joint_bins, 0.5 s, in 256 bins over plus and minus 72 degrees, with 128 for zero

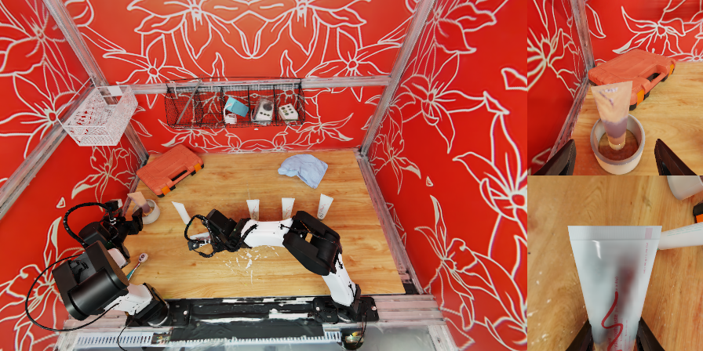R joints 64 116 75 -9 3 -53, 247 148 64, 35 54 -76, 81 24 54, 38. L joints 43 80 19 43 37 15, 322 457 136, 96 6 -26, 5 -100 -5, 70. Camera -146 -60 888, 64 1 -77, -2 -100 -3

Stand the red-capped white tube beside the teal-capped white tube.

125 128 111 171 132 148 0 128 128 128 128 128 128 191
